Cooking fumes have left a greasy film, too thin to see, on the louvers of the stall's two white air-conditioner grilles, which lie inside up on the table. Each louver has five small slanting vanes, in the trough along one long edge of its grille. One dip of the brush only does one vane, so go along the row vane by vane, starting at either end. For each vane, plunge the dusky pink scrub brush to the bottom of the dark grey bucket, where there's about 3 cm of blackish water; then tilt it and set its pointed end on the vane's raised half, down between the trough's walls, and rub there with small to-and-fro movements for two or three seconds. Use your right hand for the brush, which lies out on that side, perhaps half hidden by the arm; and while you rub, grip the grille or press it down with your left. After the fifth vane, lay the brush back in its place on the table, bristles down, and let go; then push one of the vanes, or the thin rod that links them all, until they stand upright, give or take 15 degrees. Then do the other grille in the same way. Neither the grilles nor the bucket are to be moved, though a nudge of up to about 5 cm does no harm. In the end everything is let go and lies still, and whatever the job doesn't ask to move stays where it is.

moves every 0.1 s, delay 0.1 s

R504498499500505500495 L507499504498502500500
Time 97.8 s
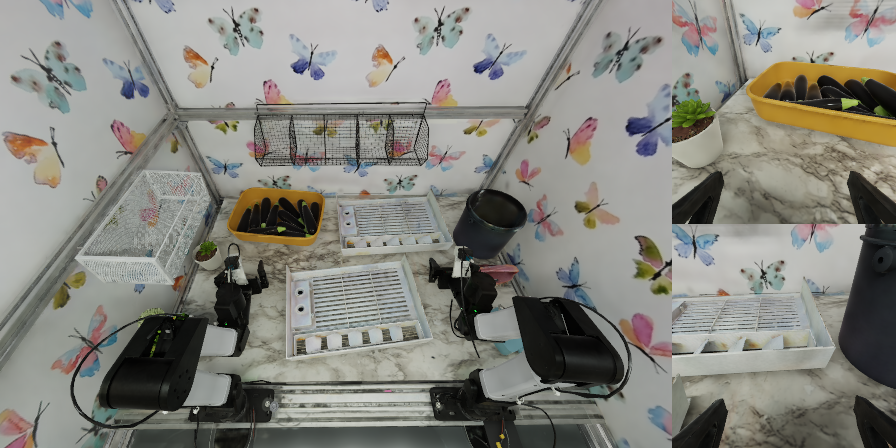C551 R589678358497527596600500503096 L428674348480520596598500520095

R507496498500509500495 L514498508497504501500
R511493497500514500487 L526495516495508502484
R513490497501517500490 L535490522494511502484
R516491496500520501494 L538491524492512502491
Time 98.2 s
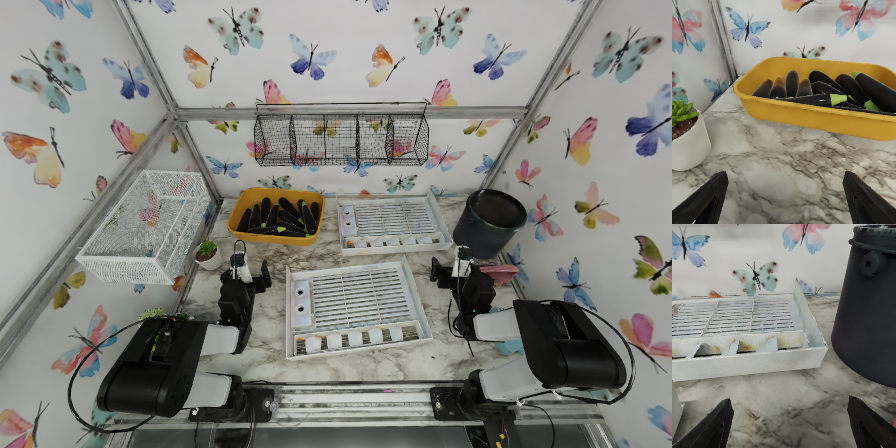C551 R590676358504526596600499496084 L433674351486524596599501515084

R518493495500521501490 L539495523490512503487
R520492496500522501490 L539500521488512504487
R521490497501522501495 L541502520487513504493
R520488497501523501491 L541505520486514505487
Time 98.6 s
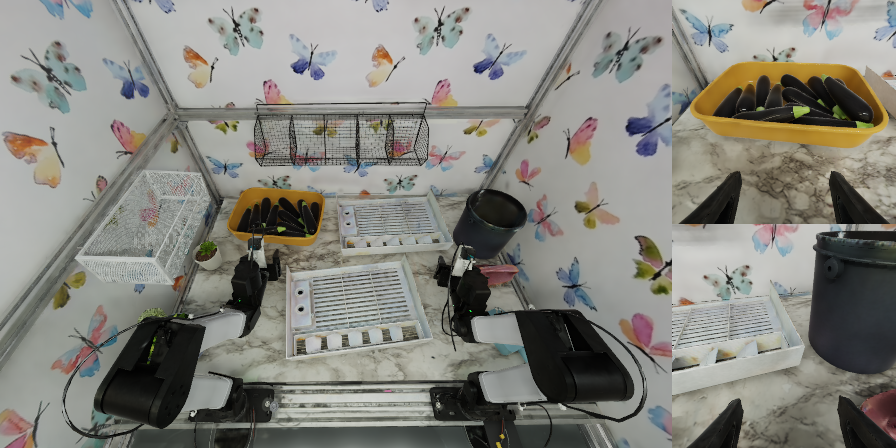C551 R595674357523527594597498477072 L447669360498530595600503501067

R520488496502523501491 L542508520485514505487
R520489495501523501495 L542509520486514505493
R521491495501523501493 L543509520486515504487
R520491495501523501493 L543509519487515504488
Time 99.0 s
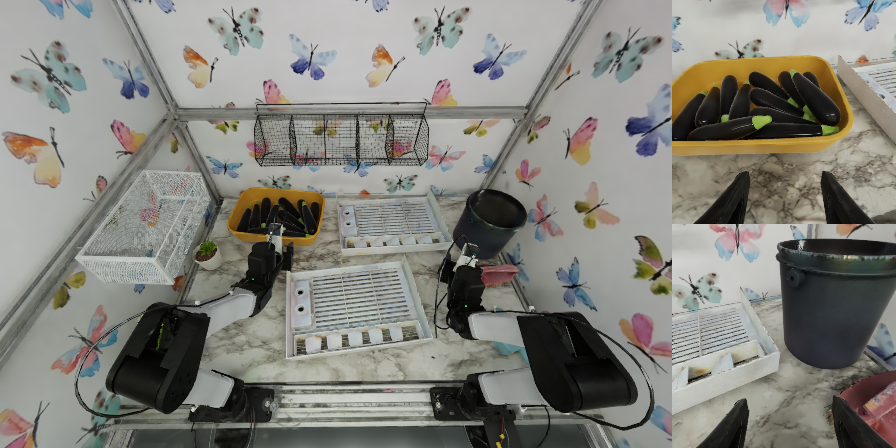C551 R598672356539526588592498460062 L458669367508540591599505489052

R519491494502522500500 L543508519487515504493
R518493493502522500495 L543508518487515504487
R519496493501522500495 L543508518487515504487
R518498493500523500500 L543509518488515504493
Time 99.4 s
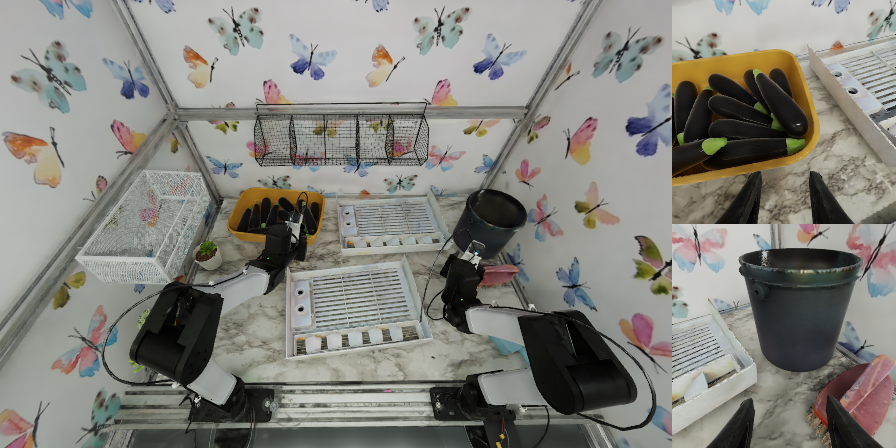C551 R604669355557524578581499441053 L472670376520551583596506473031

R517499493500523500500 L544509517488516504487
R517501492500522500500 L544510516487516504488
R517502491500522500500 L543509516487516504493
R517503490499522500495 L543508516487516504489
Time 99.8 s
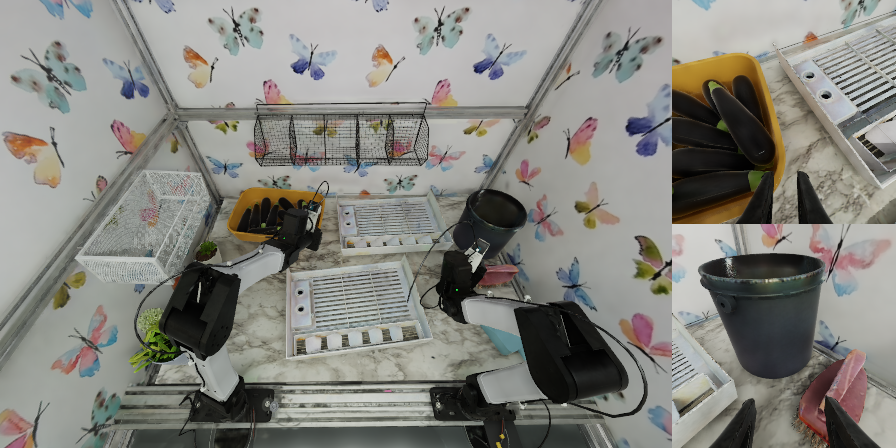C551 R608668355570524567570499428053 L483670383528559576592505461019

R515503491500521499495 L540510513487515504489
R513503491499519499500 L536511509488514503495
R511504490499516499500 L530512504489512503500
R508503491499512499500 L519511499491509503500
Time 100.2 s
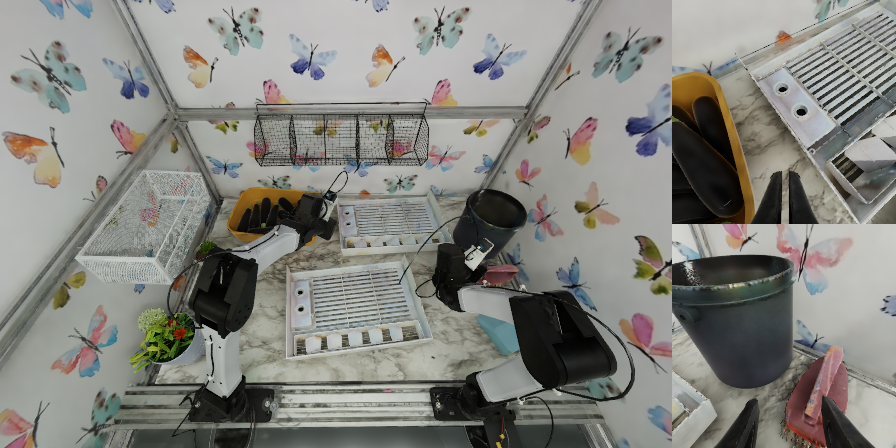C551 R612669354582524553554500416048 L496671390537567565586503449007

R509503492499512499500 L516508499493508502493
R509504493499513499500 L515506500494507502493
R510503493499514499500 L517505503495507501500
R509503492499513498500 L517504503495506501500
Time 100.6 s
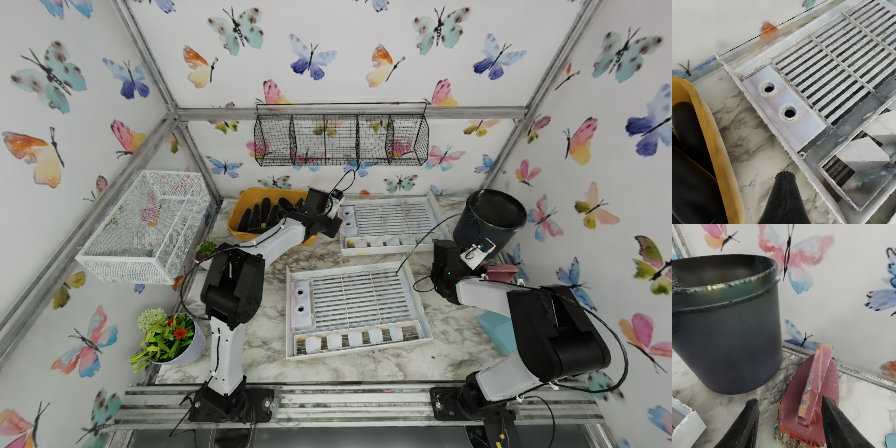C551 R613669354586525545546501411048 L500672392538570560583502444000

R509503491499512498500 L515505501495506501500
R509503490498511498500 L513505500496505501500
R511502491498513498500 L510505499497505501500
R512502490498514497500 L508505498498504500500
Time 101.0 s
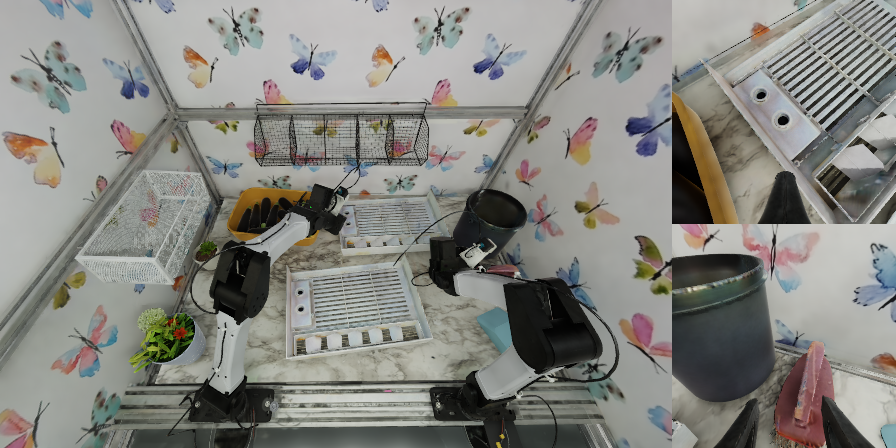C551 R615670353589525537538501408048 L502672393540572556581501442000

R511503490498512497500 L506504498498503500500
R508503488497509497500 L506502499499503500500
R506501489497506497500 L506502499
R504499493498505497500 L506502500
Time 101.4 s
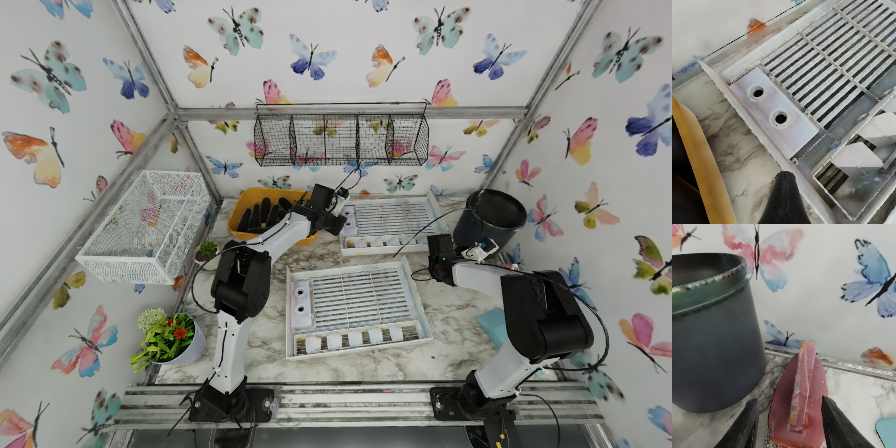C551 R617671352592526530531501405048 L503673393540573555581500441000

R504498494498504496500 L505501500
R504498495498503496500 L504501499
R503499496498502497500 L502500499
R502499497
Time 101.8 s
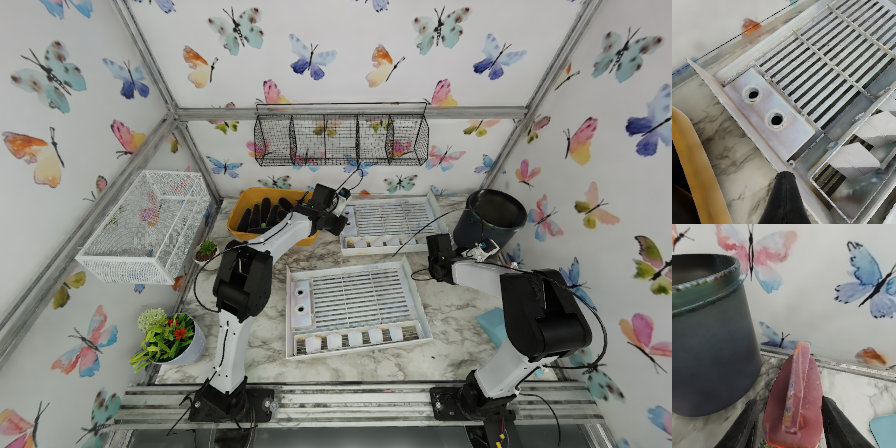C551 R617670351593524528529500404048 L504673392541573554580500439000

hold
hold
hold
hold
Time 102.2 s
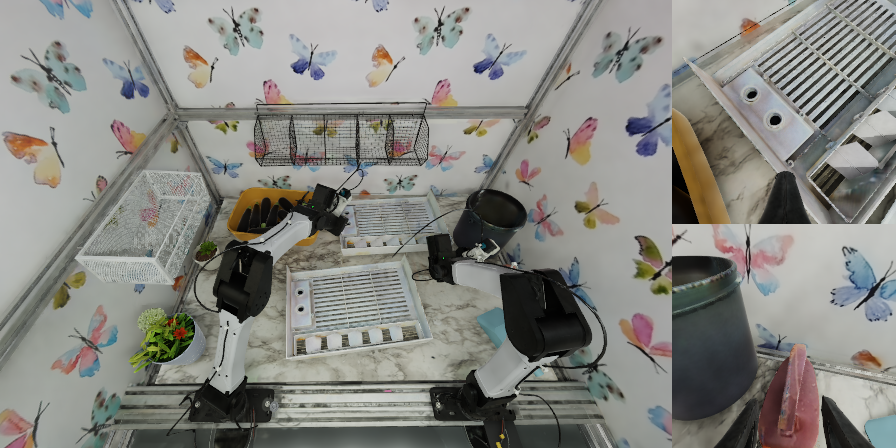C551 R618670351593523527528499404048 L504674392541573554579500439000

R503508501500501500500
R505515502501502500500
R508522503501503500500
R509522504502503500500
R509519503503503500500
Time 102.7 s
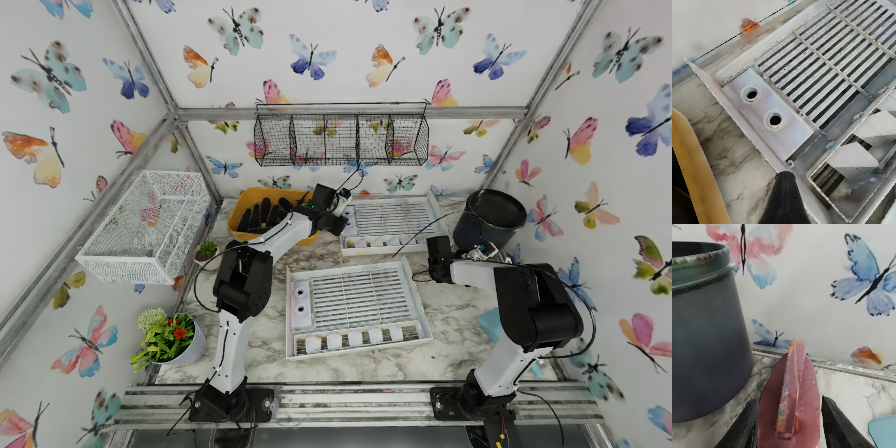C551 R620676351594523524525496403048 L504674392541573554579500439000

R507515503503502500500
R505511502
R504510501502501500500
R504509500
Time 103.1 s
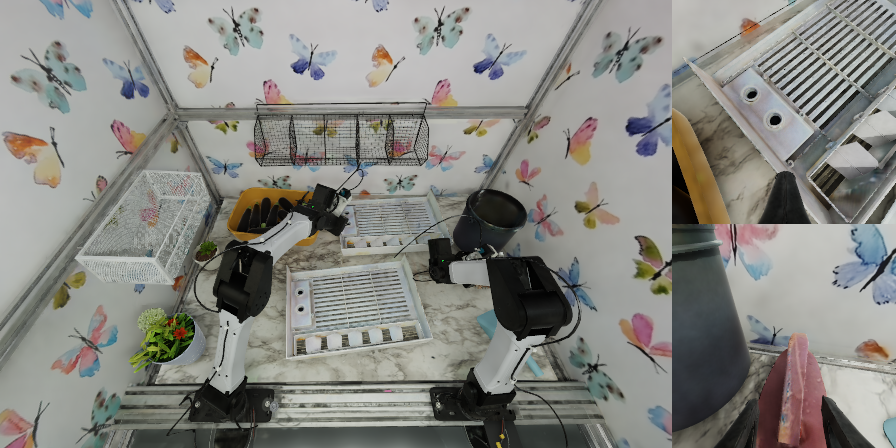C551 R622680352595523522523499403048 L504674392541573554579500439000

R504510500500501500500
R504509500499501500500
R505510500499502500500
R504507500
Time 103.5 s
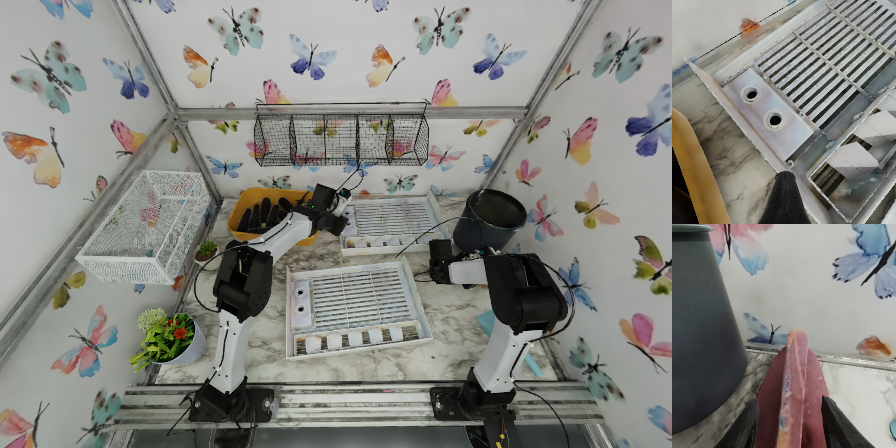C551 R624683352595523520521498402048 L504674392541573554579500439000

R502503502
R500499502
R499499502
R499499502
R499499502
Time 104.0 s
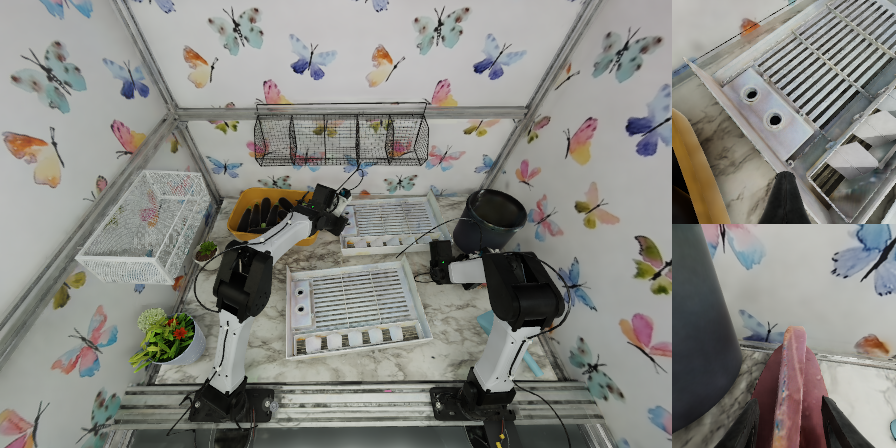C551 R624684352596523519520498402048 L504674392541573554579500439000

R499499502
R499499502
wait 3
R500500500500500500460
R500500500500500500460
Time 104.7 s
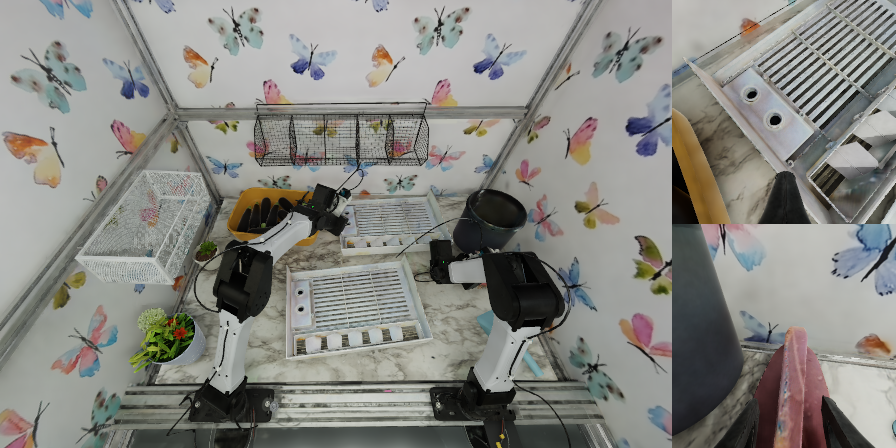C551 R624684352596523519520499402028 L504674392541573554579500439000

R500500500500500500473
R500500500500499501483
R500500500500499501483
R500500500500499500483
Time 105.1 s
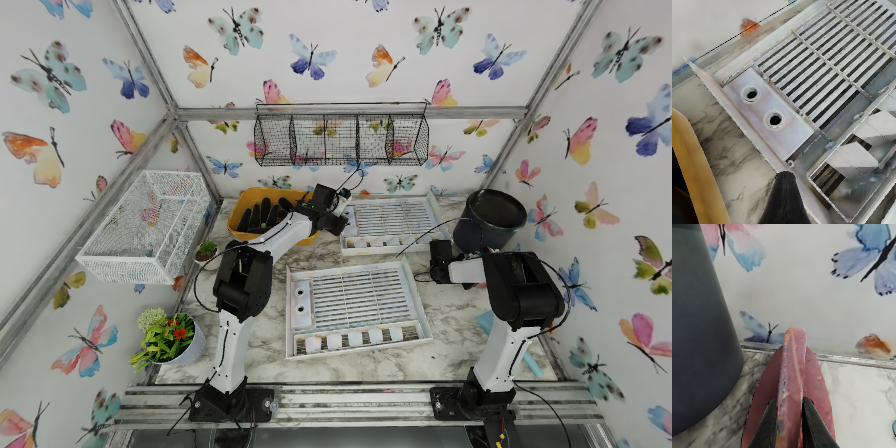C551 R624684352596523519520499402018 L504674392541573554579500439000

R500492500 L500508502500499500500
R500484499 L501515503
R500470498499499501490 L501521503
R499455498499498501490 L501527502499498500500
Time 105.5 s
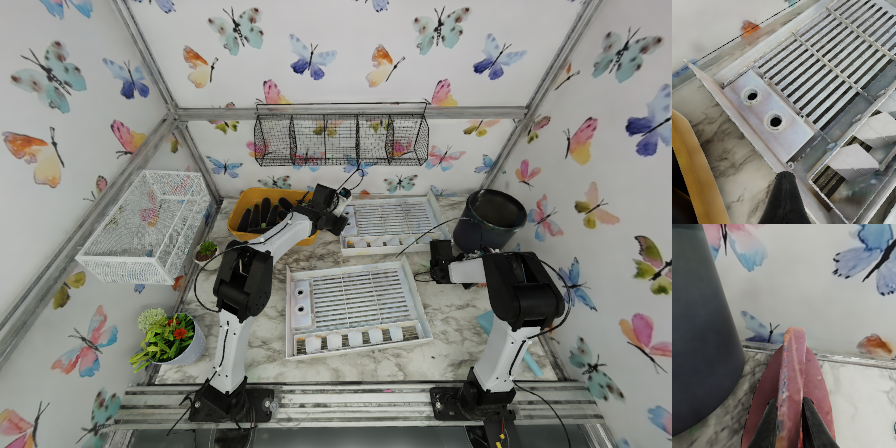C551 R624683352595524520521498402018 L505674393542572555579500439000

R500448499500498501490 L500529500
R499442500500496500490 L500526499
R499442499499494501490 L500523499
R499442497497492501490 L500521499
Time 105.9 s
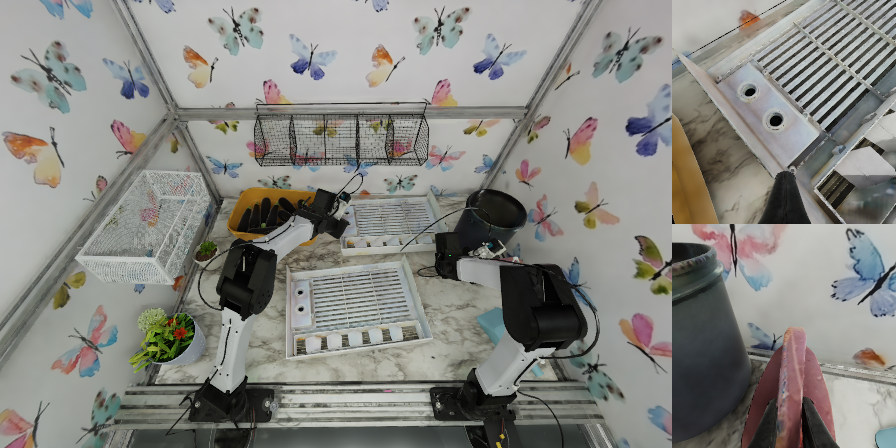C551 R624670352593527524525498403018 L505679394541573555580500440000

R499453498498494501490 L500519498
R499452499498494501490 L500520498
R499451499497493501490 L500520497
R499444498497492502490 L500521497
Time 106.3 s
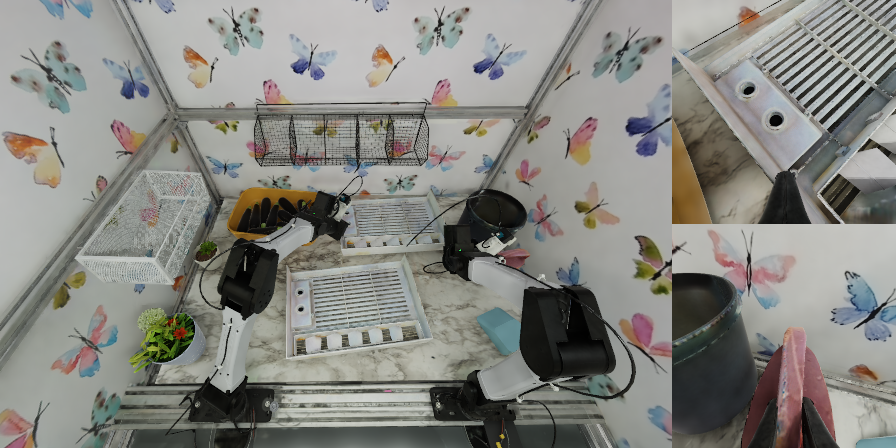C551 R623660352590531530533495406018 L505681394541572555580500440000

R500449498500494501490 L499520497
R500447498500494502490 L499517497
R499449496498493502490 L499514497
R499445495498491503490 L499513496
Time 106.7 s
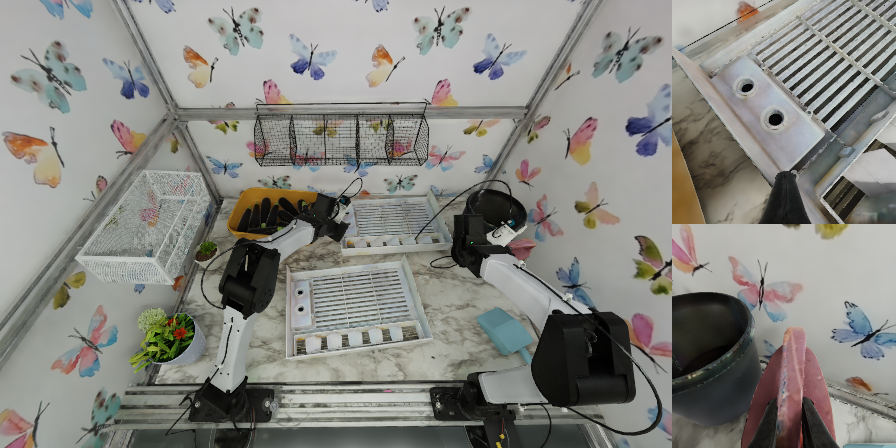C551 R622647352587535535540493408018 L505683394541572555580500440000

R500450495500493502490 L499513496
R501449498500491503490 L499513496
R501449502498489504490 L498512495497499502500
R501447505498487504490 L498511495497500502500
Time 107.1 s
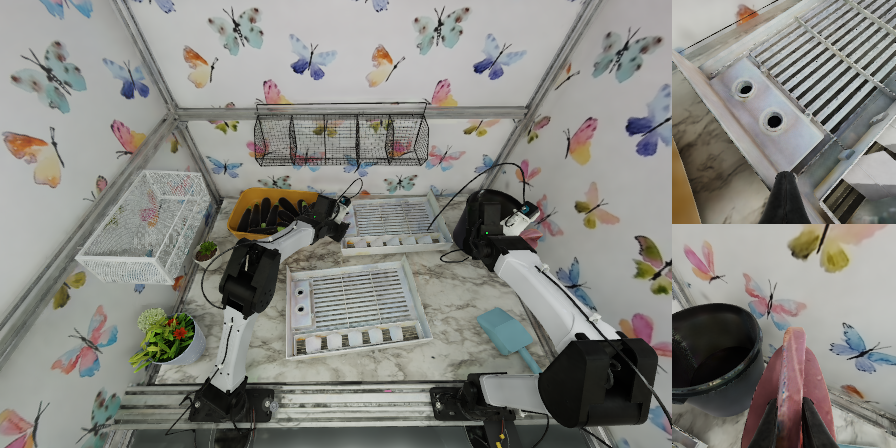C551 R622636352582540540547491412018 L505684394542571556580500440000

R503447513498483506490 L497511495497500502500
R505452520497479508490 L497510495497500502500
R507463529496476509490 L497510495497500502500
R506474539494473510490 L497510496497500502500
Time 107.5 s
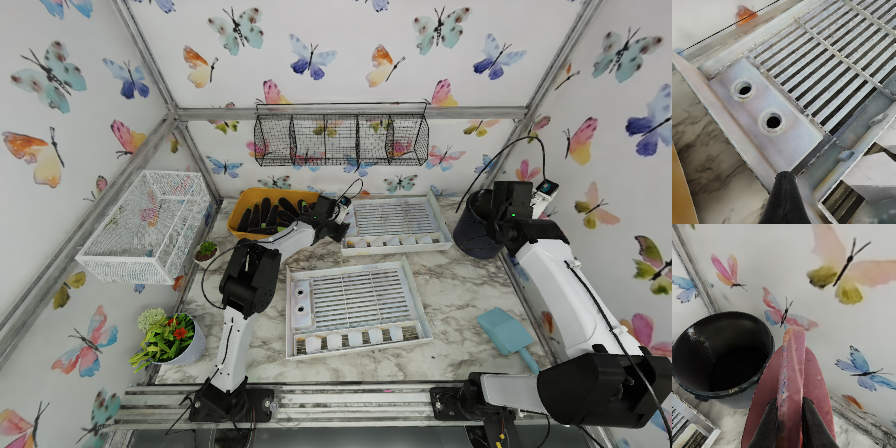C551 R625622356572548550560492420018 L506684394542571557580500440000

R504487546493470510490 L497510496497500502500
R502492549493469511490 L497509496497500502500
R497489536498476508490 L497509496497500502500
R496484533500477507490 L497509496497500502500
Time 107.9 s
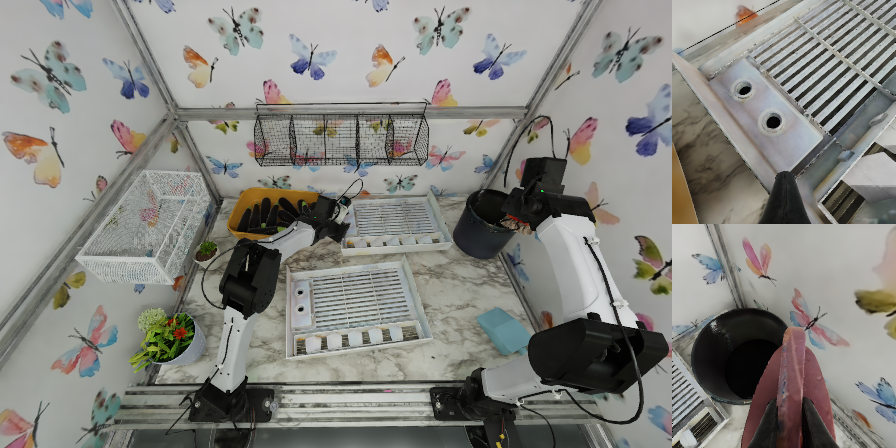C551 R630625369554563556577491436018 L506684394542571557580500440000

R496480530502478506490 L497509496497500502500
R498476532503479506490 L497508497497500501500
R499478524505484504490 L497508497497500501500
R497480519505486503490 L498507497
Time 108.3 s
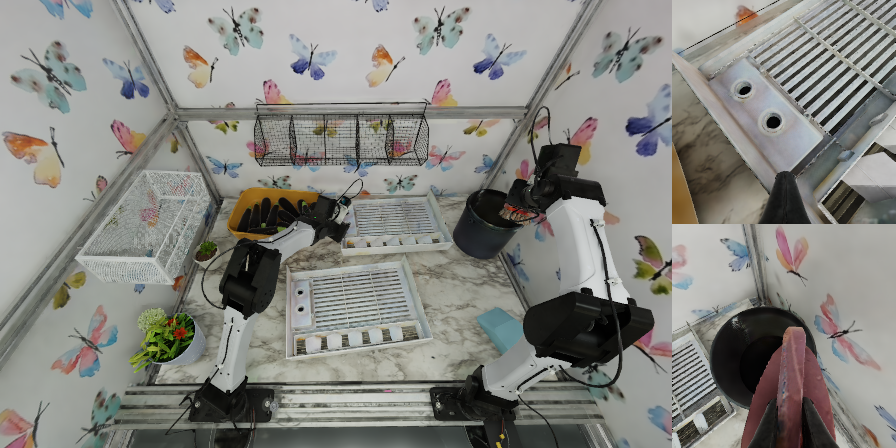C551 R631625377540569560586494449018 L506684394542571557580500440000

R495480517505487503490 L499507496
R497477519506488502490 L499507496
R498477519506489502490 L499507497
R498478516506490502490 L499507497
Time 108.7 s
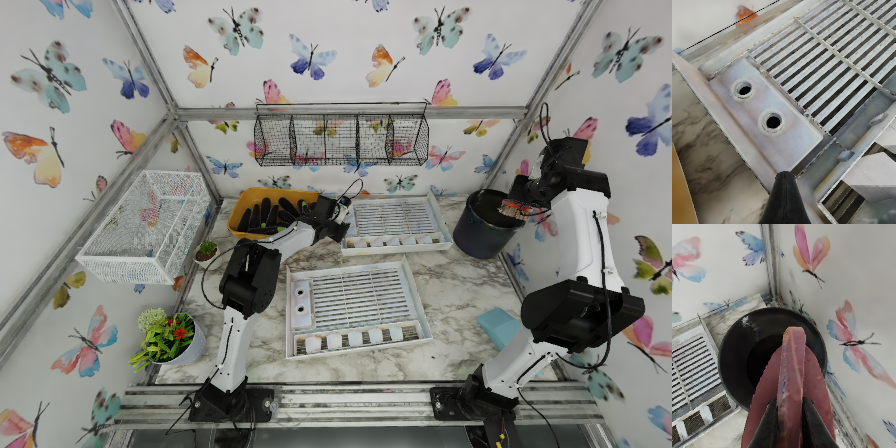C551 R632625380532573561590496457018 L506684394542571557580500440000

R498478515506491502490 L499507497
R498479514506491502490 L499507497
R498479513506491501490 L498507497
R497479511507492501490 L498507497
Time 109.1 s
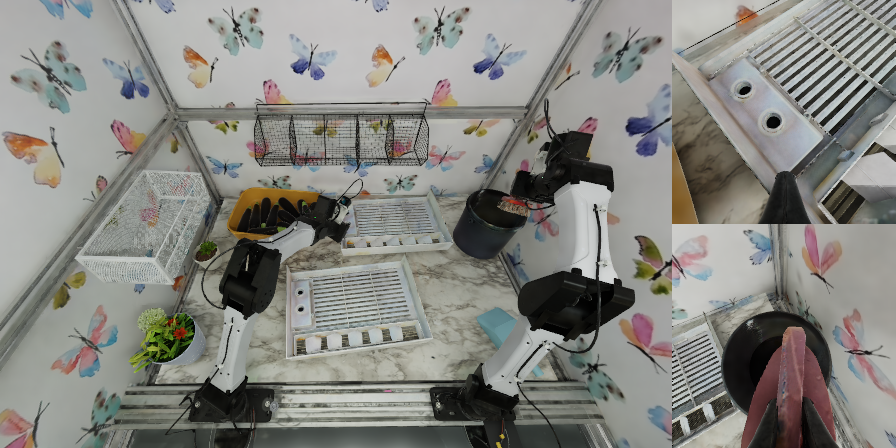C551 R633625383527574561592498461018 L506684394542571557580500440000

R496480508507494500490 L499507497
R495479506508495500490 L499507496
R496478506509496499490 L499507496
R496477507509496499490 L498507497
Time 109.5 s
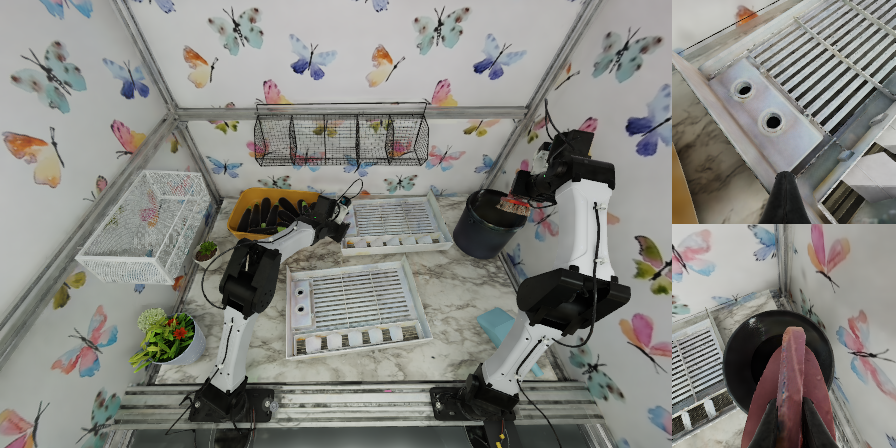C551 R632626383525576560593498463018 L506684394542571557580500440000

R497477507509496499490 L499507497
R498477507509497499490 L499507497
R499479506508498498490 L499507496
R500483504507499498490 L498507497
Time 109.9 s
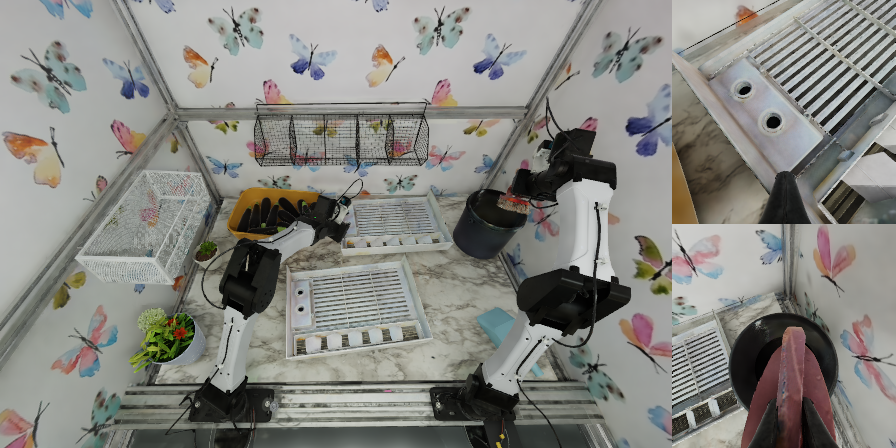C551 R631623385523573564594500466018 L506684394542571557580500440000

R500488502504500499490 L498507497
R500491499 L499507497
R499493497 L499507496
R499497497 L499507496
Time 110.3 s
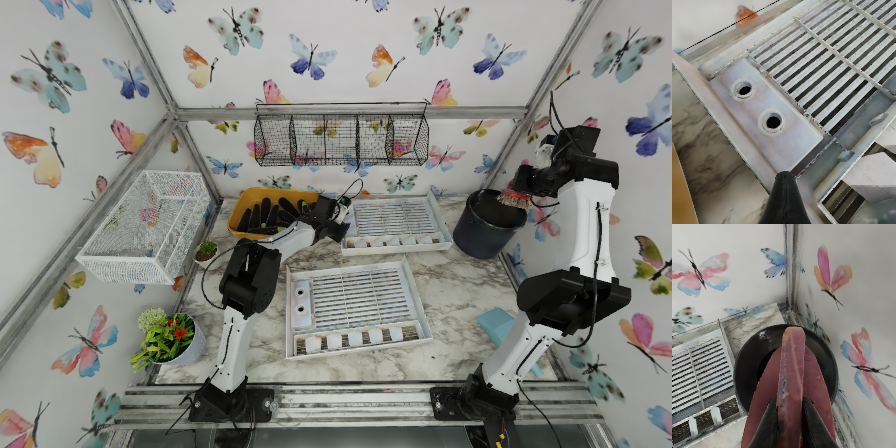C551 R632620386524571567594500466018 L506684394542571557580500440000

R500499497 L498507497
R500499497 L499507497
R500499497 L499507496
R499499497 L499507496
R499499497 L498507497
R500500498 L498507497
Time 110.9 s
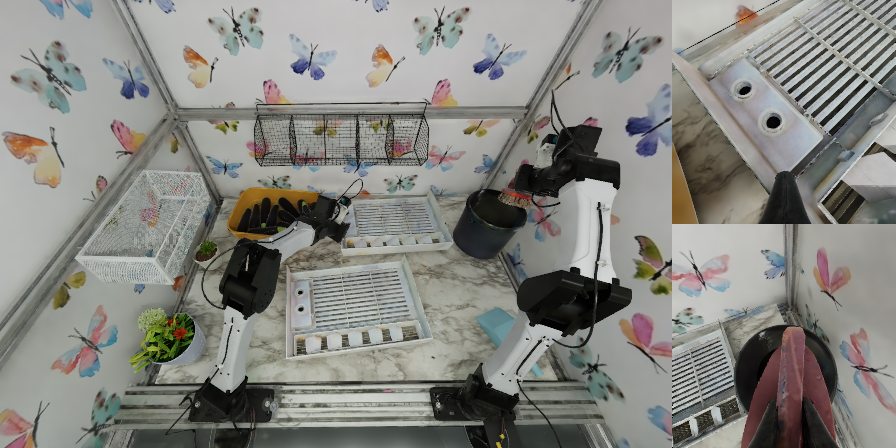C551 R632620385524571567594500466018 L506684394542571557580500440000

L498507497
L499507496
L499507496
L499507496
R501509504499498502490 L498507497
R502516506498497503490 L498507497
R502530511495495506490 L499507497
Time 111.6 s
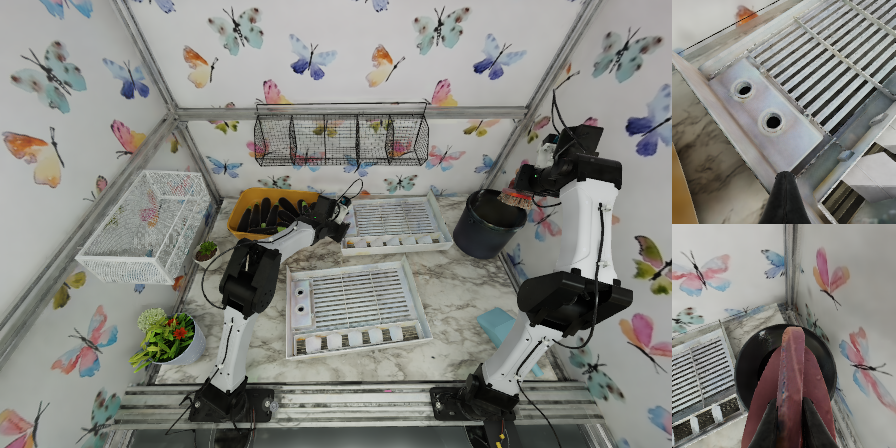C551 R632620385523571567594501466018 L506684394542571557580500440000

R502544516492493509490 L499507496
R502557521490491510490 L499507496
R502568522487492510490 L498507497
R500572519486494509490 L498507497
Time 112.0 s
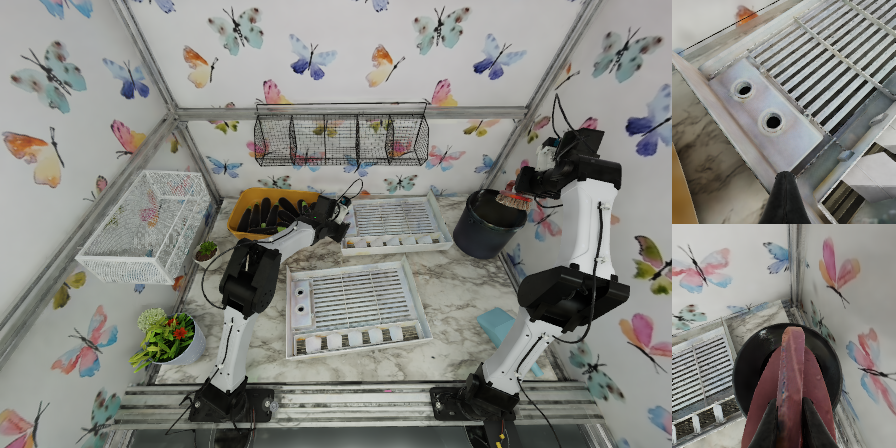C551 R634628388516575564595506470018 L506684394542571557580500440000

R498568516486495508490 L498507497
R498564514487496507490 L499507496
R498565512487497507490 L499507496
R498566511487497506490 L499507496
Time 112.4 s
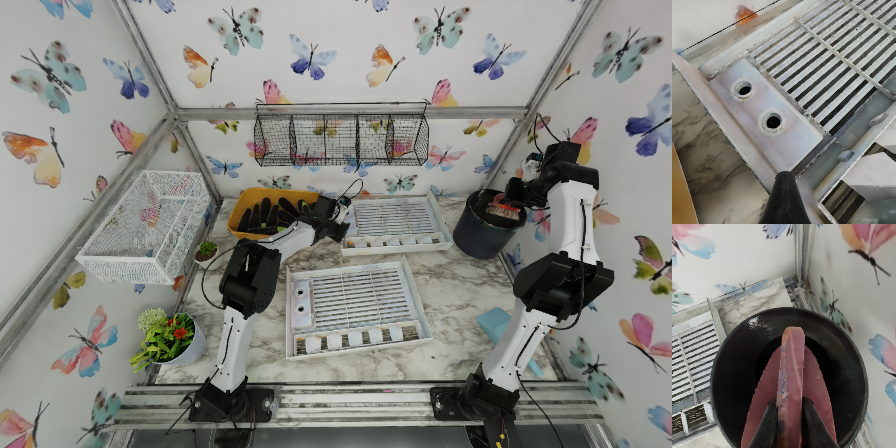C551 R635642392511581557595507471018 L506684394542571557580500440000

R498565511488497506490 L499507497
R498563510488497506490 L498507497
R498554508490497505490 L499507497
R497545507492497504490 L499507497
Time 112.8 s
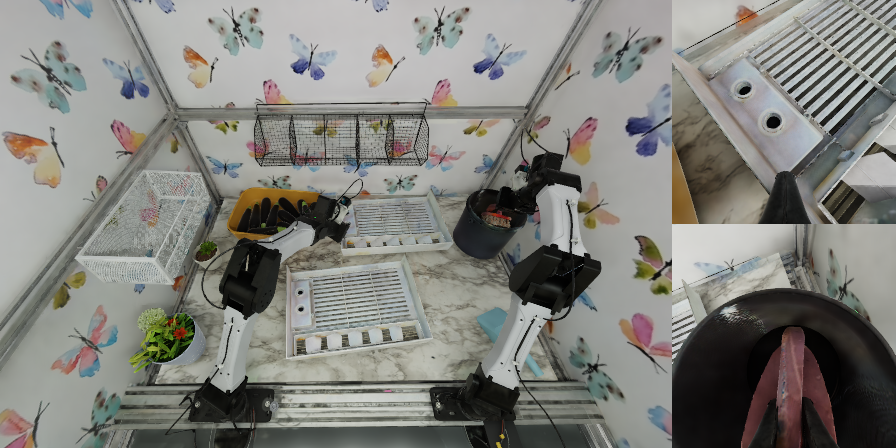C551 R636657395508587549595508470018 L506684394542571557580500440000

R496537504493497504490 L499507496
R496535505494498504490 L498507497
R496537505494498504490 L498507497
R495537504493498504490 L499507496
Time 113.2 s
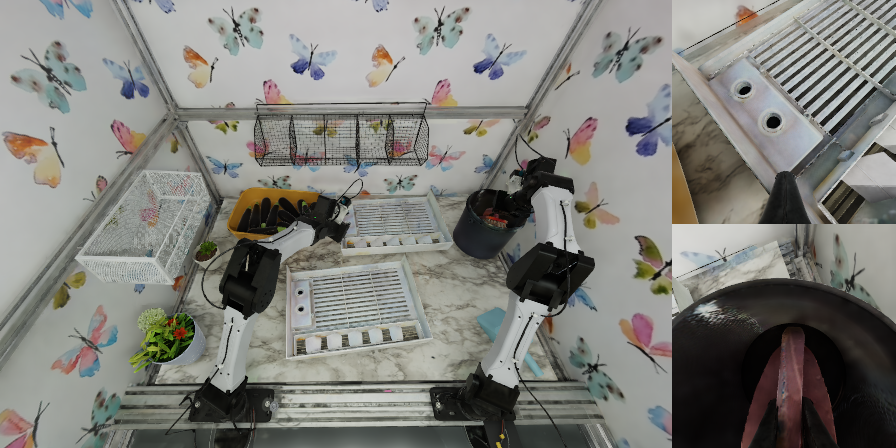C551 R636661396507588547595508470018 L506684394542571557580500440000

R495537502493498504490 L499507496
R495535502493498504490 L499507496
R496532501494498504490 L498507497
R495530500494498504490 L498507497
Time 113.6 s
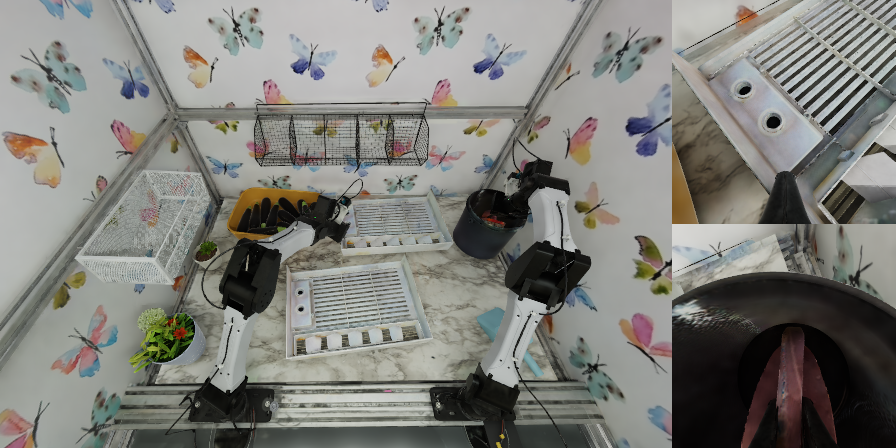C551 R636664396507589546595508470018 L506684394542571557580500440000

R495528500494498503490 L499507496
R494521499495498503490 L499507496
R494515498496498503490 L499507496
R495516498496498503490 L498507497
R494516498496498503490 L498507497
R494516498496498503490 L498507497
R494516498496498503490 L499507496
R494516498496498503490 L499507496
R493516498496498503490 L499507496
R494516498496498503490 L498507497
R496515497496498503490 L498507497
R496515497496499502490 L499507497
